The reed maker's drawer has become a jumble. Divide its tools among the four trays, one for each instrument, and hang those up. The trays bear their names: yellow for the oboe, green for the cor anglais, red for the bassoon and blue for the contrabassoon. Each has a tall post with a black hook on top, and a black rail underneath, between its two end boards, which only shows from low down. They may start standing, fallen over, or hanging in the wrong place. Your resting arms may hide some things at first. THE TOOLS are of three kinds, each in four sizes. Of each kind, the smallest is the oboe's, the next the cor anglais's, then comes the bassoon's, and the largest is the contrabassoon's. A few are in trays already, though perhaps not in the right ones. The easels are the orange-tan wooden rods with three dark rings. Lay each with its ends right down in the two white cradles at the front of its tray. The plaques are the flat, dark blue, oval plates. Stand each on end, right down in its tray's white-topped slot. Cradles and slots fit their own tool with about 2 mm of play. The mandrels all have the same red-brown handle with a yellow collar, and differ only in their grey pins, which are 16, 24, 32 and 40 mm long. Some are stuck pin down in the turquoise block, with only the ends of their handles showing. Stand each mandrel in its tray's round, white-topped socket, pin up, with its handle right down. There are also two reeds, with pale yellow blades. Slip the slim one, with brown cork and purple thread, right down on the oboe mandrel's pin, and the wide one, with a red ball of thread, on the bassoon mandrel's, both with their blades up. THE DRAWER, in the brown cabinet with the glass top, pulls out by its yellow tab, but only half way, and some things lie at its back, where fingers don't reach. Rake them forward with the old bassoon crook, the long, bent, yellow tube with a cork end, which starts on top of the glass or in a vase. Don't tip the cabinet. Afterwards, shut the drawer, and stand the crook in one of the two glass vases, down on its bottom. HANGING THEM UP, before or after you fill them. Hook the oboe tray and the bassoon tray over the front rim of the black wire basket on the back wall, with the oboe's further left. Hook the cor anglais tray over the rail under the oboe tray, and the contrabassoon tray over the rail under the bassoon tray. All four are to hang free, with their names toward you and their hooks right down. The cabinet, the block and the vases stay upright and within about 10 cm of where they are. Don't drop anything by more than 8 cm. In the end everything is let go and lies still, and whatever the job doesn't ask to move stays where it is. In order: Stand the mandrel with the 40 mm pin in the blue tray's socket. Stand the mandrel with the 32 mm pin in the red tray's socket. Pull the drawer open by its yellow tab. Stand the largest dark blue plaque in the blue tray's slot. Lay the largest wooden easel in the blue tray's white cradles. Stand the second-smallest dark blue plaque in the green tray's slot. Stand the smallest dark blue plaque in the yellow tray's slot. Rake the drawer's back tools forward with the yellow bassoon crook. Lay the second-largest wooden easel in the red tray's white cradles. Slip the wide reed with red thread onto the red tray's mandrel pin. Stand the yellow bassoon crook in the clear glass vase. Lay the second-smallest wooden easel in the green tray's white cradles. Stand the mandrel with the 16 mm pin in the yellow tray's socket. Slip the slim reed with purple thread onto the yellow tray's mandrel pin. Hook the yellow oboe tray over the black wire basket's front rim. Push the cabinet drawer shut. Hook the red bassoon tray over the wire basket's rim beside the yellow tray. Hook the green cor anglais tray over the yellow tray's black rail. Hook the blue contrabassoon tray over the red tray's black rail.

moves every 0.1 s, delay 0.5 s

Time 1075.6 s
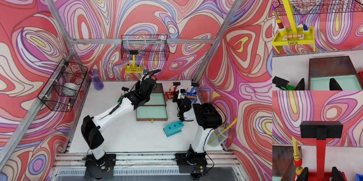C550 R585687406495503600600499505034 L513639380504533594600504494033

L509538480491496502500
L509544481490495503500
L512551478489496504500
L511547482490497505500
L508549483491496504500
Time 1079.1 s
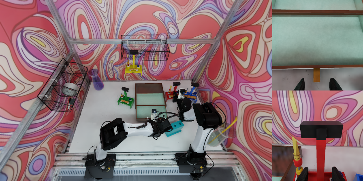C550 R585687406495503600600499505034 L529705343504568573600495499033

L496527495497500505500
L497523496497500505500
L496521497498500505500
L496520497498499505500
L496520497498499505500
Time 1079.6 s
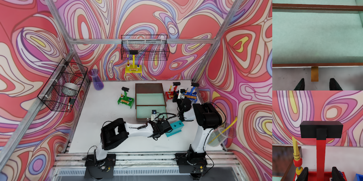C550 R585687406495503600600499505034 L529708342505568573600494499033

L495520497498499506500
L496516497498500505500
L497508498499500503500
L498501499
L498500499
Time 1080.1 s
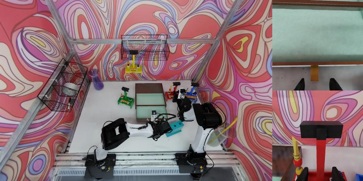C550 R585687406495503600600499505034 L530710342505569572600494499033

hold
L498500511
L498499523
L499499535
L501498545
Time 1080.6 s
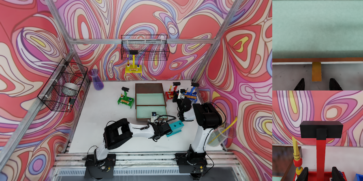C550 R585687406495503600600499505034 L529714342502570571600498499033

L505497548
L508494549502502498500
L507493553503501497500
L506492554503500497500
L506492544504500497500
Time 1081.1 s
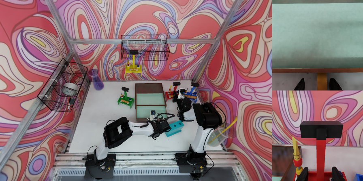C550 R585687406495503600600499505034 L527715348500571570600500500033

L506492539504501496500
L506492535504501496500
L506492535504501496500
L506491534504500496500
L506491528504500496500
